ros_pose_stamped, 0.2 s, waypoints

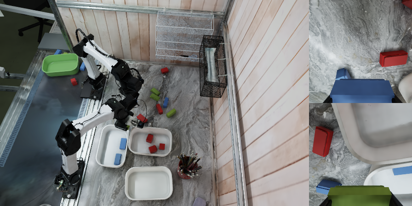R 259 -3 121, 11 13 -99, -28 -95 -15, 62. L 260 163 120, 15 -8 -99, 76 -63 17, 63. Camera 451 -510 1233, -4 51 -86, 100 8 0
right_pose: {position: {x: 0.2587, y: -0.0035, z: 0.1207}, orientation: {x: -0.986, y: 0.143, z: -0.045, w: 0.070}}
right_gripper: {position: 0.0624}
left_pose: {position: {x: 0.2596, y: 0.1630, z: 0.1202}, orientation: {x: 0.901, y: 0.426, z: 0.051, w: 0.068}}
left_gripper: {position: 0.0625}

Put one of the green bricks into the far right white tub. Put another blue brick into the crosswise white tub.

right_pose: {position: {x: 0.2821, y: -0.0336, z: 0.1376}, orientation: {x: -0.987, y: 0.106, z: -0.078, w: 0.089}}
right_gripper: {position: 0.0481}
left_pose: {position: {x: 0.2467, y: 0.1238, z: 0.1397}, orientation: {x: 0.920, y: 0.377, z: 0.057, w: 0.093}}
left_gripper: {position: 0.0484}
